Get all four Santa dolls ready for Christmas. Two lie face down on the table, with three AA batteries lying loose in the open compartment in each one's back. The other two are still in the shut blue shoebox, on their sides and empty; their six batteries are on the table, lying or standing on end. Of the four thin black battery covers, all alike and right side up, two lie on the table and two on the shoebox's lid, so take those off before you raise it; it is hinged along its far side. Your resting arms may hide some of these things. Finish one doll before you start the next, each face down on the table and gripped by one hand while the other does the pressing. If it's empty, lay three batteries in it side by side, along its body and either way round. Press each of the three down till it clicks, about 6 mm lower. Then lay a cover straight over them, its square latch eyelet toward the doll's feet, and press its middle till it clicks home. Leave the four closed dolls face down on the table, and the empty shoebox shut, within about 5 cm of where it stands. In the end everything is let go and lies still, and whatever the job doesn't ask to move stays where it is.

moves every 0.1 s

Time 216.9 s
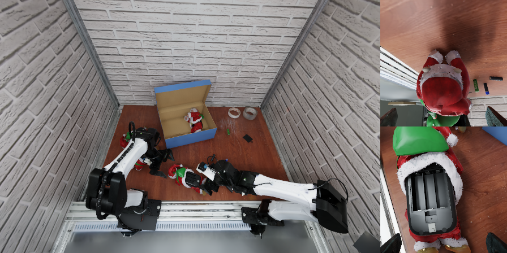C552 R522697318436572527544505590092 L480692327554582482531500595093

R519497521488527494495
R520499522488528494492
R519501522488528494492
R519503523488529494492
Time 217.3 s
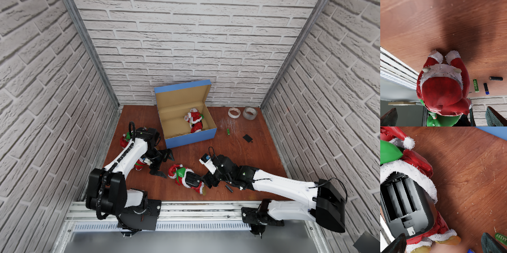C552 R526696325447578534565511575081 L480692327554582482531500595093

R519503523489529495492
R518504523489529495492
R518504523490528495492
R517504523490528495492
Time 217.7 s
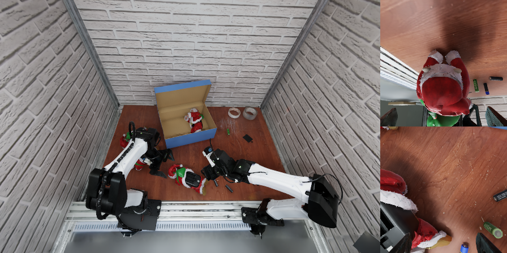C552 R529697332460584538582515555069 L480692327554582482531500595093

R518505522490528495492
R518505522490529495492
R519505521490529495492
R519505521490529494492
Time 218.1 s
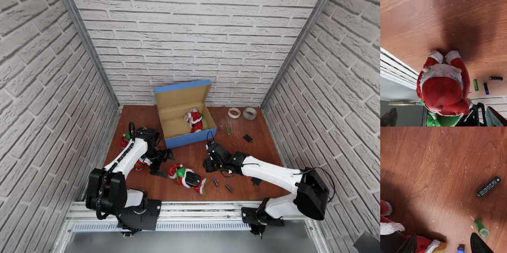C552 R532698339472588538594516531057 L480692327554582482531500595093

R519505520490529494492
R520505520490528494492
R521506518490528494492
R522506518490528493492
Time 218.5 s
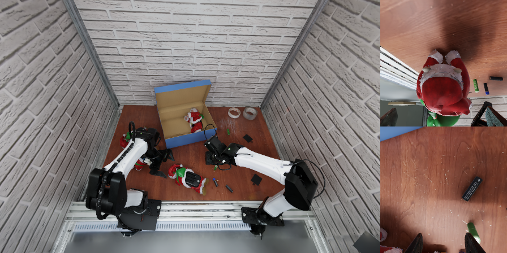C552 R535699346485592535599515504045 L480692327554582482531500595093

R521506517490528493492
R521507516490528492492
R522507515490528492493
R522510514489528492500
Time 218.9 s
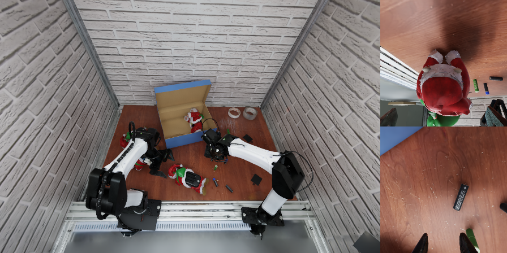C552 R537701353496596529597511478035 L480692327554582482531500595093

R523512513489527492500
R521516508491522493500
R519517502493517493500
R515516498494512494500
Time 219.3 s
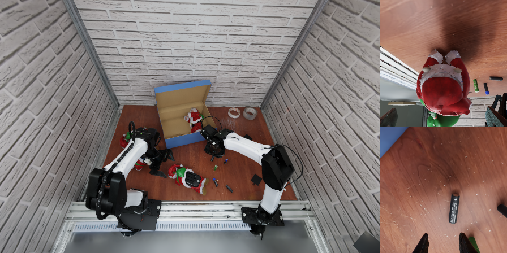C552 R540705358503597522591506459034 L480692327554582482531500595093

R512513499496509494500
R511509501497507495500
R510508500498505495500
R509508500499504496500
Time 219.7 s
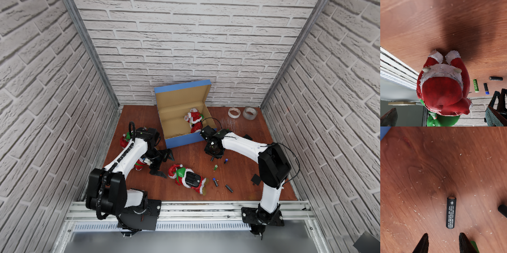C552 R541708358505598520589504455034 L480692327554582482531500595093

R508509500499503496500
R508512500499503496500
R510512498498503495500
R511511497498503495500
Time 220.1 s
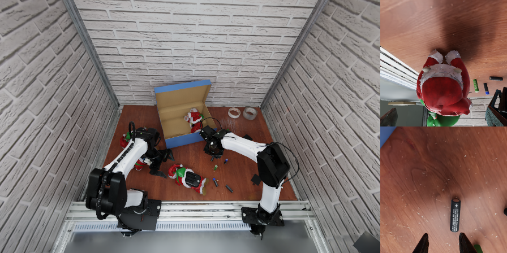C552 R540709359505598521589506455034 L480692327554582482531500595093

R512509495497502495500
R512508495497502495500
R512508495497502495500
R512508495497502495500
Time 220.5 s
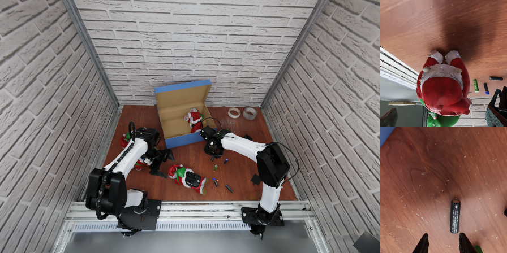C552 R541710359505598521589505454034 L480692327554582482531500595093

R511507495497502495500
R509505495498502496500
R506502496499501497500
R503500498
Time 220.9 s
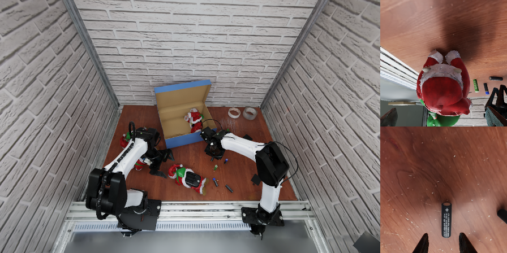C552 R543712358509598519588501453034 L480692327554582482531500595093

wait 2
R499498500
R498499501
R498499501
R498499501
R498499501
R498498501
R499499501
hold
R499505501
R500512502
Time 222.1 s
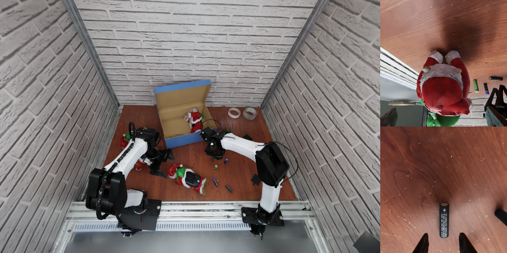C552 R544712358509598519588501452034 L480692327554582482531500595093

R500519502
R501525501
R502525501
R501521502
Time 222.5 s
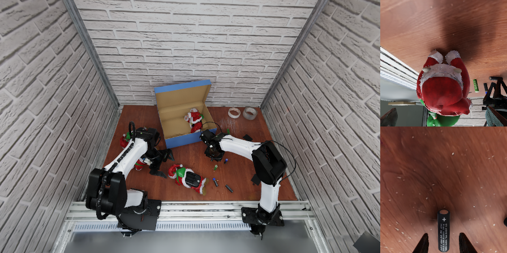C552 R544718357510598518588500452034 L480692327554582482531500595093

R500513503
R500508503
R501506502500501500495
R502505500500501500495
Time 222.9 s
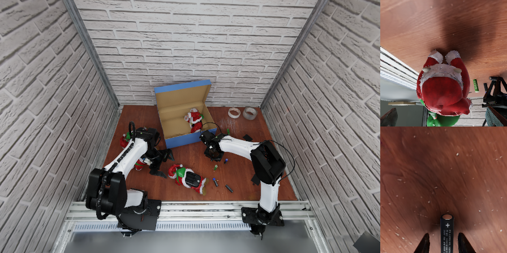C552 R543719358509598519588501452031 L480692327554582482531500595093

R503506500499500500492
R503504500499500500492
R502503500499500500492
R500502499500500500492
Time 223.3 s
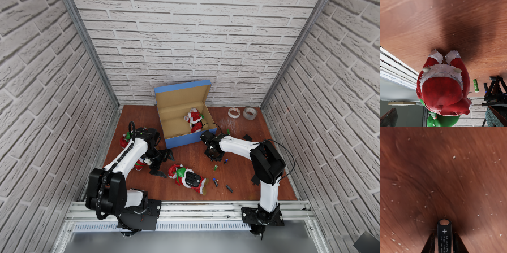C552 R544720359510598519587501452020 L480692327554582482531500595093

R499501498500500500492
R499500498500500500492
R499499499500500500493
R499499500500500500494
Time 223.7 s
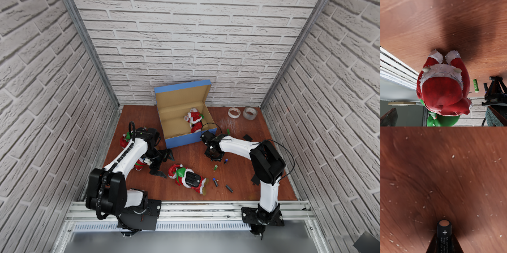C552 R544721358510598519587501452014 L480692327554582482531500595093

R499499500500500500495
R499499500500500500495
R500490500500500500506
R500481500
R500476500
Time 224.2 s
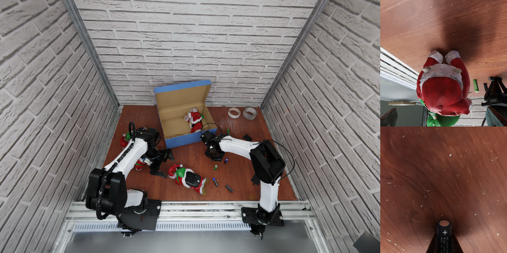C552 R545720358511598517587499452014 L480692327554582482531500595093

R498472502
R498475503
R498479503
R498481503502500502500
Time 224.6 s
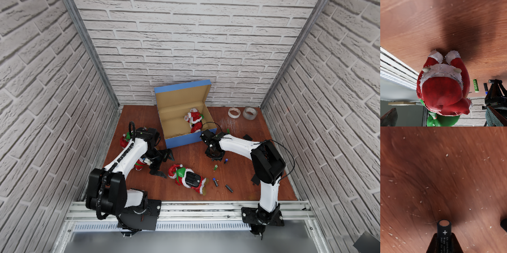C552 R545718357512598516587497452014 L480692327554582482531500595093

R497482504503500502500
R496482505503500503500
R496483505504500503500
R496484505503500503500
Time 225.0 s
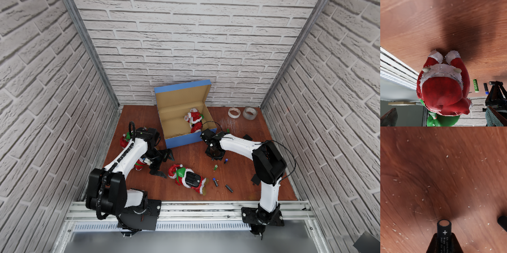C552 R545715358511598517587499452014 L480692327554582482531500595093

R497489503502500502500
R498496502
hold
R501503498
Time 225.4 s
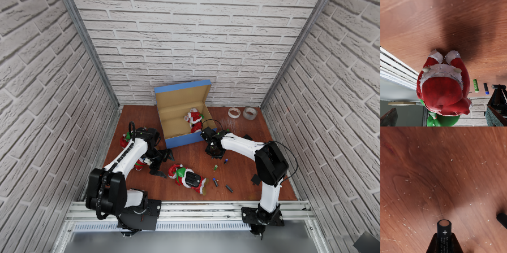C552 R544713359510598519587501452014 L480692327554582482531500595093

R500502499
R500502499
R500502499
R500502499
R500502499
R500502499
R500502499
R500502499
R496499494500494500500 L505507499
R491497489501488500500 L509515497
R487492482502481500500 L513522495
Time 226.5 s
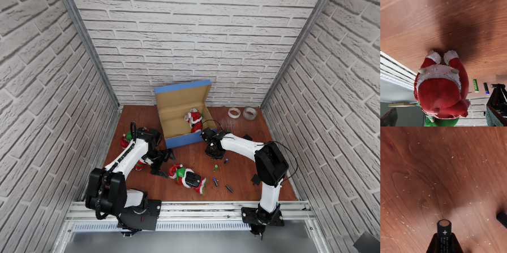C552 R544713357510598519590500456014 L482694327554582483532498595093

R482487478503475500500 L513526493
R480482478504473501500 L512522496499497500500
R479482480505471501500 L510519498499497500500
R481484479504471501500 L506513499499497500500
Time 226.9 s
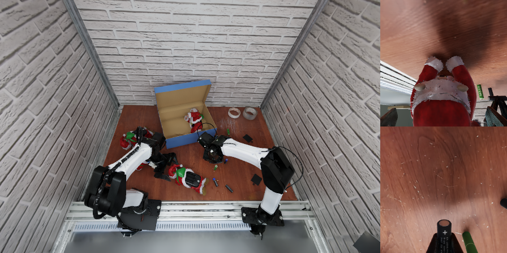C552 R538708349504597523598501480014 L485700326554582483532498595093

R481485479504470500500 L503508499
R481485479504470501500 L501506498498498500495
R480485478504470501500 L501505496498499500495
R480485477504470501500 L500506495497499500492
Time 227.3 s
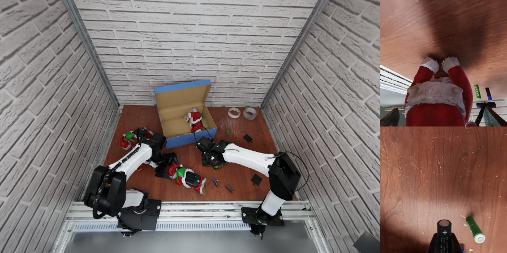C552 R533704342498597526600500508014 L486700327555582485531497595087

R479485477504470501500 L500505495497499501492
R480485477504470501500 L500504495497499501492
R480485477504470501500 L500502497498499500492
R480486477504470501500 L500502498499500500492
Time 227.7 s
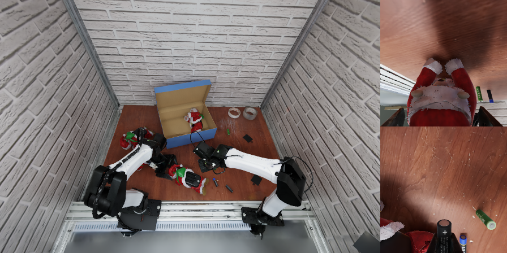C552 R527699335490596527593500536014 L486701325554582483530499595075

R480486477504470501500 L500501499499500500492
R480486476503470501500 L500500500500500500492
R480486475503470501500 L500500500500500500492
R480485475503470501500 L500500500500500500492
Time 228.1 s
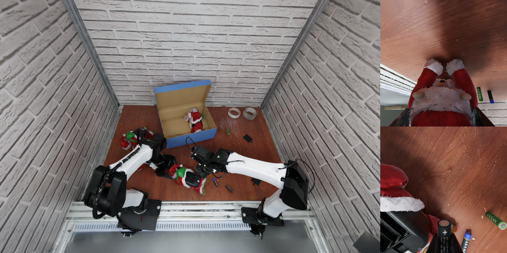C552 R522696328483595525580498560014 L486701325554582483530500595063

R480483475503470501500 L500500500500500500492
R478481476504469502500 L500500500500500500492
R476478477504469503500 L500500500500500500492
R474478478504470504500 L500500500500500500492
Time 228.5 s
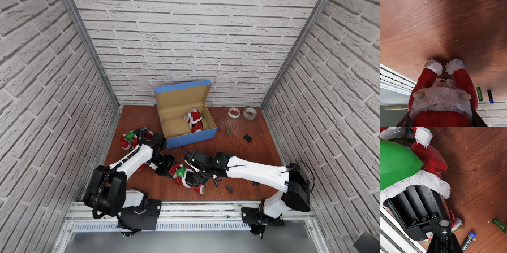C552 R517693320478595521559496580014 L486701325554582483530499595053

R474480478504471504500 L500500500500500500492
R474487481503474504500 L500500500500500500492
R474493484503476503500 L500500500500500500492
R479496491502483503500 L500500500500500500492
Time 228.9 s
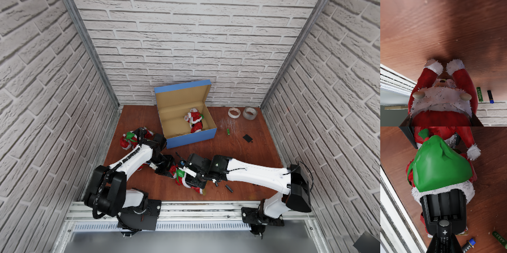C552 R512690315472594518539494592014 L486701325554582483530500595048

R481504496501489503500 L500500500500500500495
R483510499501493503500 L500500500500500500495
R483512500500494503500 L500500500500500500506
R484512499500495503500
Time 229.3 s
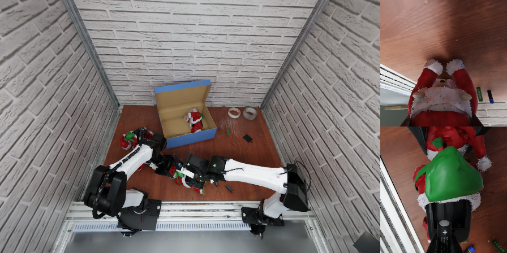C552 R509691315471594518534493594014 L486701325554582483530500595048

R487513499500496503500
R489514500500497502500
R491515500500498502500
R491515501
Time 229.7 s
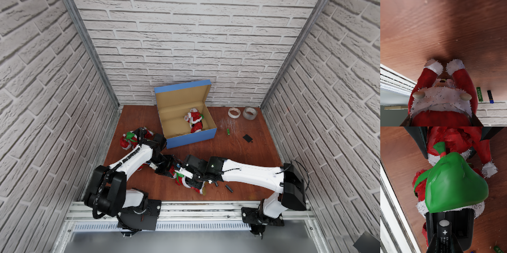C552 R508694315470594518533493594014 L486701325554582483530500595048

R492514500
R493510500
R494508500
R494507500
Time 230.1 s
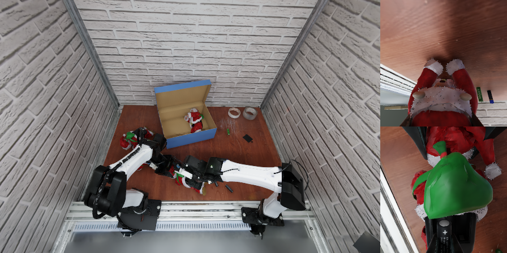C552 R507695316470594518533493594014 L486701325554582483530500595048

R495507499
R495507499
R496507499
R496504499
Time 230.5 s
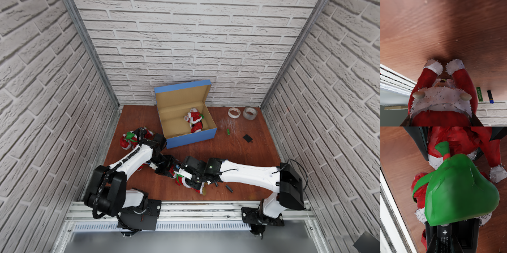C552 R506697316469594517532493594014 L486701325554582483530499595048

R497501499
hold
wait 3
R498499497
R496498495500499501500
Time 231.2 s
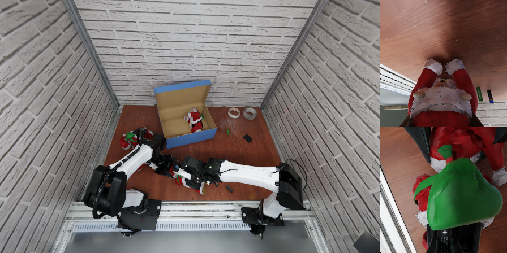C552 R505697315468593517532494595014 L486701325554582483530499595048

R496498496
R497498497
R498498499
R498498500
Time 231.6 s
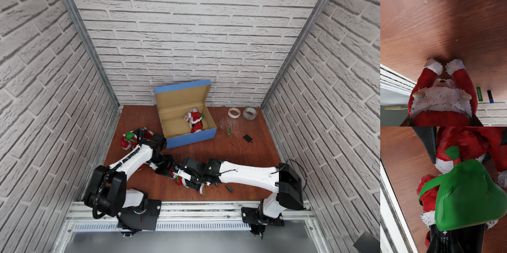C552 R505697315468593517531494595014 L486701325554582483530499595048

R498498500500500500514
R498498499500500500508
R498498499
R498498500
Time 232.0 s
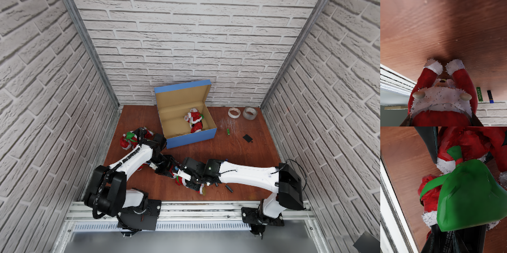C552 R505697314468593516531494595022 L486701325554582483530499595048

R499498501
R499498501
R500498501
R507486500
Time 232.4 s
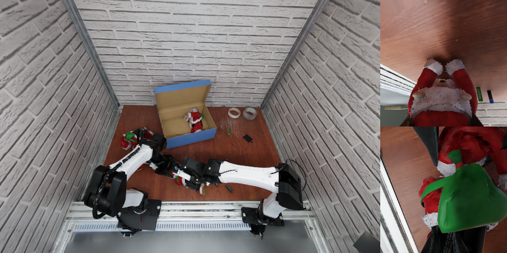C552 R504697314468593517531494595022 L486701325554582483530499595048

R514475499500500498500
R525472504502494494500
R534471509503489490500
R540479513505484487512
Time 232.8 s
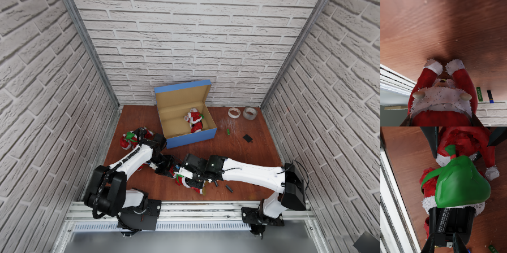C552 R509690315472595516525491597024 L486701325554582483530499595048

R542489517505481484512
R542496516505479482507
R541498516505478481500
R539499517506478481500
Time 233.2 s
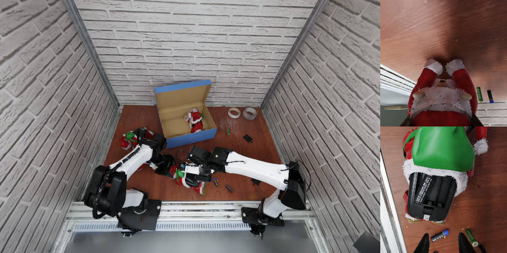C552 R518689321483597515505486599033 L486701325554582483530499595048

R540501518506477481500
R540503519506477480500
R540504520505477480500
R539504520505478479500
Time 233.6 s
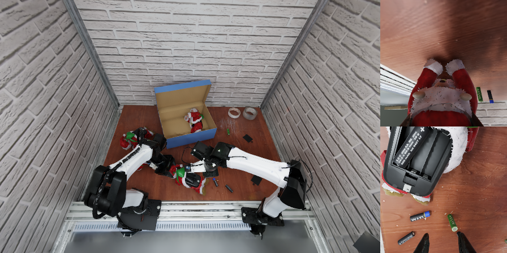C552 R527689327494598518482481597033 L486701325554582483530499595048

R539505520505478479500
R539505520505478479500
R540504520505477478500
R542506519505477478500
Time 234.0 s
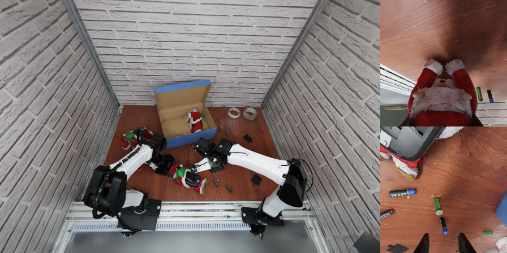C552 R535689334505597525460479589033 L486701325554582483530499595048

R544507518504478477500
R545508517504478476500
R543505519505478478500
R541504519505478478500
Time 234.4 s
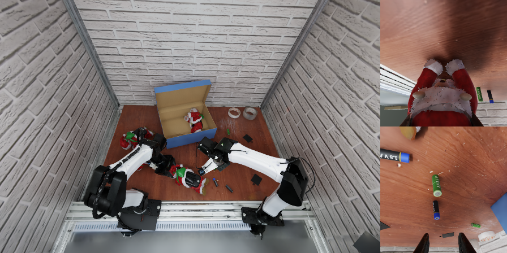C552 R546692339518594530440486579033 L486701325554582483530499595048

R541502520506478479500
R539502520506478480500
R537504519506479482500
R528502515505484486500
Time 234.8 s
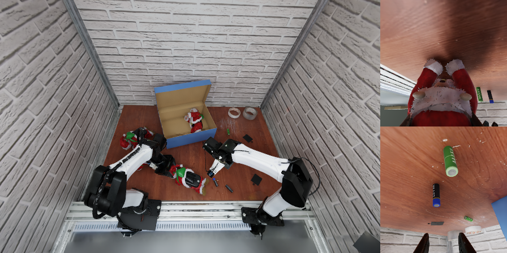C552 R555695345526589538424494565033 L486701325554582483530499595048

R522505512504488489500
R517507510504491491500
R517509507503494492500
R517508505503495493500
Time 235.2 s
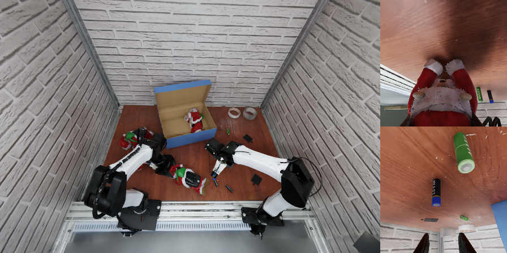C552 R557698348528586543418498558033 L486701325554582483530499595048

R515506504503497494500
R514506502502498495500
R513506501501499496500
R513508501501500496500
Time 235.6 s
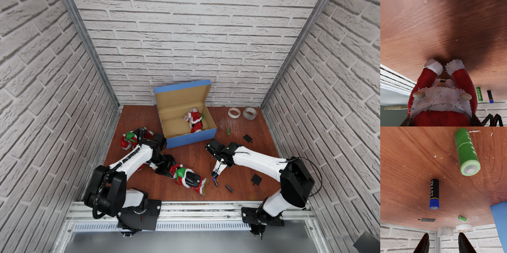C552 R558700349527585545417497556033 L486701325554582483530499595048

R514509500500500496500
R513508498500500495500
R513506498500500495500
R513505497500500495500
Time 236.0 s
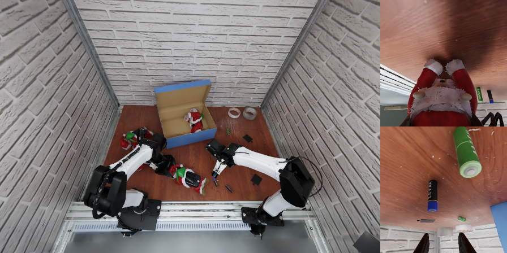C552 R558701350527585546417496556033 L486701325554582483530499595048

R513505496499500495500
R514504496499500495500
R513503496499500495500
R512502497499500495500
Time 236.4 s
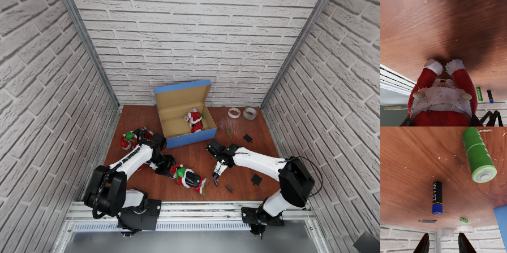C552 R560702349529584545417499555033 L486701325554582483530499595048

R508500498
R505499499
R503499498
R502499498
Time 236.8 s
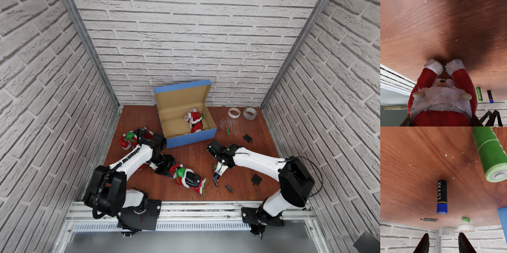C552 R561703349531584545417501555033 L486701325554582483530499595048

R501499499
hold
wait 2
R500506500
R500513501501501501500
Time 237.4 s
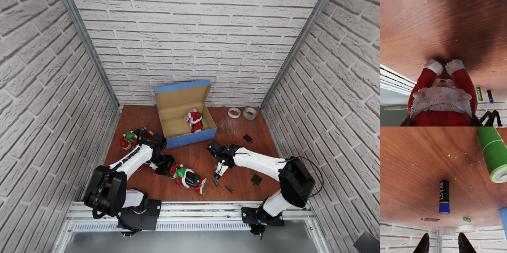C552 R562703349531584545417502555033 L486701325554582483530499595048

R500520502
R498523505
R496524507
R496527507
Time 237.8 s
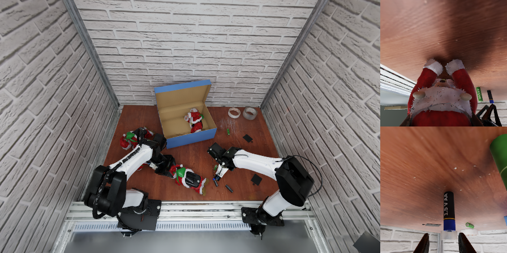C552 R563708348531584545417501556033 L486701325554582483530499595048

R496525506
R496522506
R495515506
R495511505
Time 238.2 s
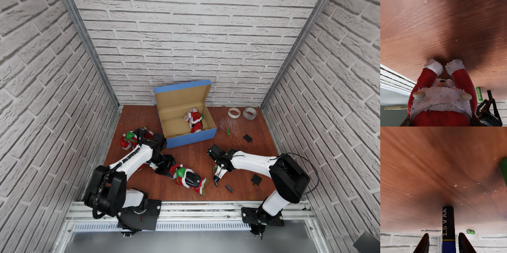C552 R563713349531584545417500556033 L486701325554582483530499595048

R496508504500499501495
R497508502499499500495
R498508501499500500492
R498508501499500500492
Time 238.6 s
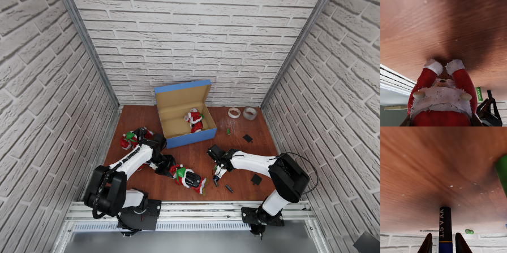C552 R562714350531583546417500556025 L486701325554582483530499595048

R498507501499500500492
R498504501500500501492
R499502500500500501492
R499501500500500501492
